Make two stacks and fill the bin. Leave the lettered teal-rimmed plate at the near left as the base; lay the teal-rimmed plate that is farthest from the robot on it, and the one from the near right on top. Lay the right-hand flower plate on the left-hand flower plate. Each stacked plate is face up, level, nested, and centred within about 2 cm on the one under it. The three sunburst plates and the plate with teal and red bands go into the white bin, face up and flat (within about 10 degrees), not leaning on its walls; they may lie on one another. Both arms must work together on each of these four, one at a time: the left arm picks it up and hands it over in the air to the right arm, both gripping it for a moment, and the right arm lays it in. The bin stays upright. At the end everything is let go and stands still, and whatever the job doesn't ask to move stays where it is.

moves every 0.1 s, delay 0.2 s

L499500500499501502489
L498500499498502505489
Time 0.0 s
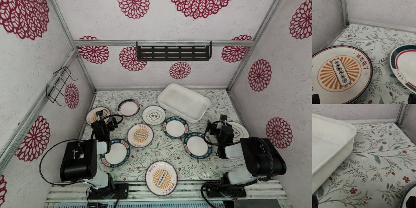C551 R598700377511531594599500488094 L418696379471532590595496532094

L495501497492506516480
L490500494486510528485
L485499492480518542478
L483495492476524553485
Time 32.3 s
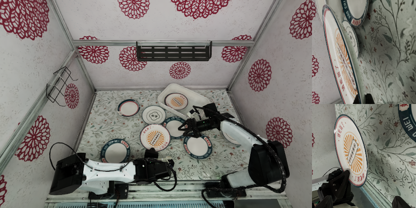C551 R536682348414551497551586499063 L497694327510551585488586450004

L505496501500500496496
L503498500
hold
hold
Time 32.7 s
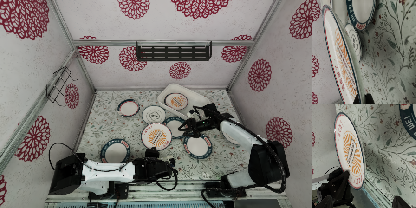C551 R536682348414551497551586499063 L499693327512550586492587451004

hold
R495503500
R491505500
R476511500
R464516502500501500500
R459519505
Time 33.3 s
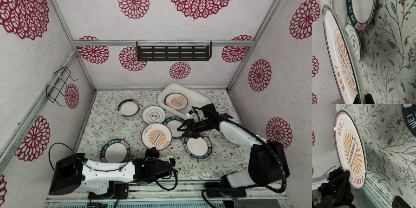C551 R533683346414550495550587499063 L499693327512550586492587451004

R460520511501504500500
R473520516501506499500
R483518517502507499500
R494514516502506499483
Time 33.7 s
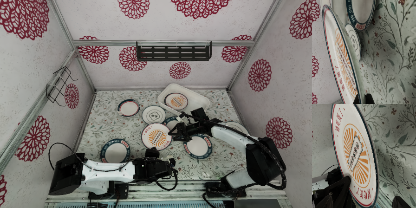C551 R520688343413549491550587499063 L499693327512550586492586450004

R499511513502505499483
R500509511502504498467
R501508509502503498476
R501508509502503498464
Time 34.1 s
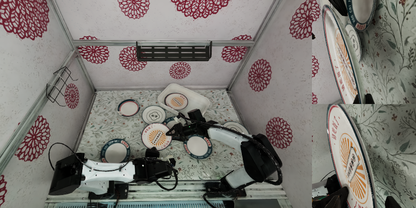C551 R519690345413549494549587498036 L499693327512550586492586450004

R501509508501503498476
R500506506501502499491 L501502499
R499503506 L501502499
R500503505 L502502499
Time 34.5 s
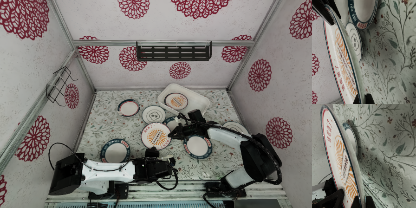C551 R519691346413550496550587498004 L499693328511550586493587451004

R500502505 L502501499
R500502505
R501501504
R501501504
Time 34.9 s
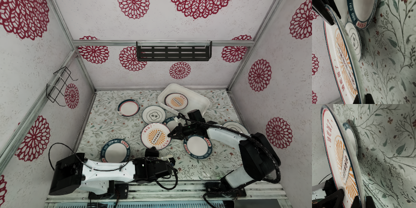C551 R519692346413549495550587498004 L498693328511550586493587451004

R501500503
R501500503
R501500503
R501500503
R501500503
R500500503
R500500502
R500500502
R500500503
R500500503
R500500502 L501500499500501500522
R500500502 L501500499500501500522
L500498496500500499529
R497495492498496504497 L494497494501498500513
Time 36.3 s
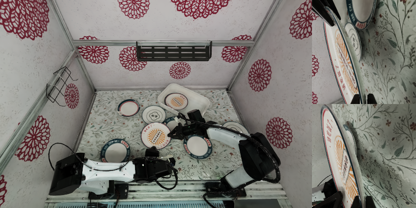C551 R520693349415553501553585498004 L500693328513550585492586450024

R497494489497494505497 L490492485501497501507
R496494489496494505497 L485487478501496502500
R499490495496496504497 L481479481501495502500
R502487502497499503497 L477475489502493503500
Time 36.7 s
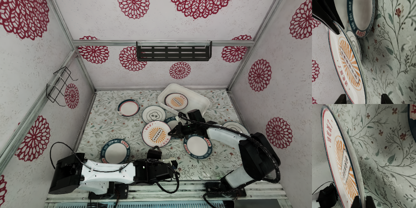C551 R520693349416554502554584498004 L503691322518551584492586450037

R512485523498506500497 L474462501503492504500
R520482543499513498497 L474450509504492504500
R529485563498520495497 L472446524504493504500
R535492572497525492497 L469449538503494506500
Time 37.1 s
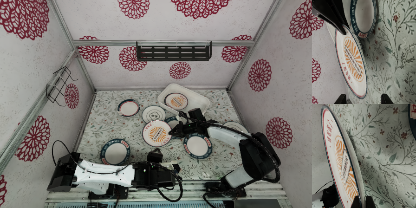C551 R522690355415553505553585494004 L504680318519552583494585448037

R538499575495528491497 L460468557502495509500
R540502575494529490497 L461484565500498510500
R540501576494530491497 L461497569499502509500
R541499578494531491497 L465506569498505508500
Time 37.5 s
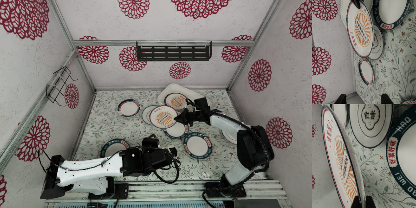C551 R533689379424559526555580479004 L494664334511550586500586450037

R542499577493531491497 L464511568497508507500
R542499576493531491497 L464509567497509504500
R539500564492528493497 L460510565497509503500
R535502553492524494497 L457511562496510502500
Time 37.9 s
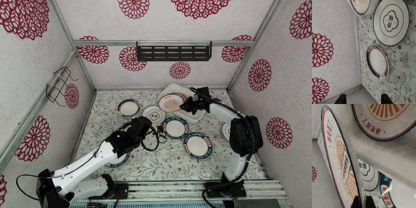C551 R543689404440567544553575460004 L478663359506552585498586448037

R526503533493518495497 L453514558497510501500
R518504520494513496497 L450513556499509499500
R511513507496508497497 L454530546499509498500
R507521503498505498497 L458546537499508498500
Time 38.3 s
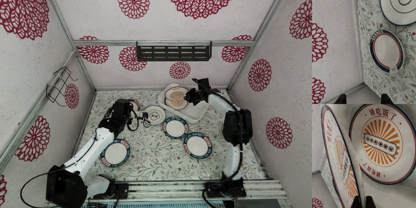C551 R551690419452572551547570446004 L458669379505556583495583444037

R506529502499503499497 L473559524500508498500
R505536502 L483570513499506498500
R504532504 L494570505499505498500
R503525507 L498563503501502497500
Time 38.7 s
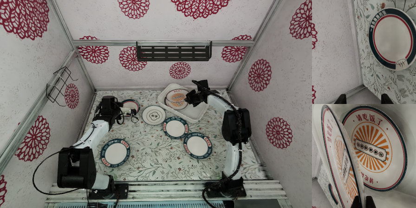C551 R552698418454574549547567443004 L445685389509558581492582443037

R503518508503502500509 L498547503502500497500
R503514508504502500500 L497536503503499497500
R503516507503502499514 L496520502502499497500
R503518506502502499508 L496513499501498497500
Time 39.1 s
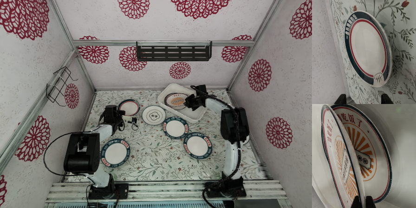C551 R552705418454574549546567442004 L445703391512558581490581443037

R503520504 L496510495499498497500
R504523501 L495513493497498497500
R504519500 L495516490495498497500
R504513501 L495518489494498497500
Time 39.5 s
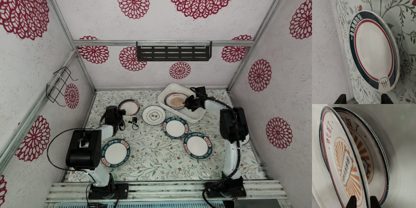C551 R552709419454573551546569444013 L446702393512553584490585448037

R504509501 L495517490494498498500
R504508501 L497511494496498498500
R504508500 L499506496497498498500
R504509500 L500503497
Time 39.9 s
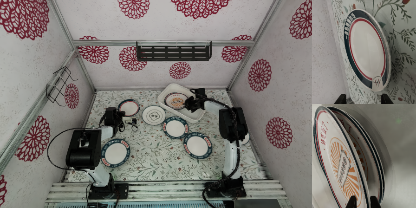C551 R552710419454572551546569444013 L445705391512556582491583445037

R503508500 L500503498
R503507499 L500502498
R502504499
R502503499
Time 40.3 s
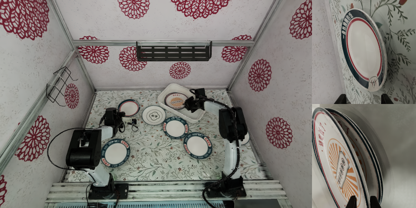C551 R552711419455573552546569444013 L445706390512557582493582444037

R501502499
R501502499
R501501498
R501501498
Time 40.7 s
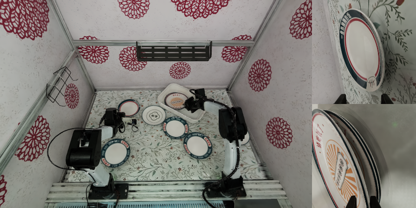C551 R552712419455573552546568443013 L445706390512557581494582443037

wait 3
R503498496 L500507502
R505494493 L501515504
R510487487 L501528508
R513476484 L502536512502501501500
R509465483503498501500 L501527513503500501500
R504463483504497501500 L501513513505500501500
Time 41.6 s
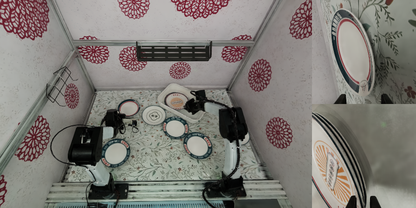C551 R555714416456575550545567441013 L445715390512560579494580440037

R488451475506491502500 L502498520507500501500
R473441464507485504500 L503499523505500501500
R458427448509478507511 L504499528503500501500
R445417436511473510511 L506500529
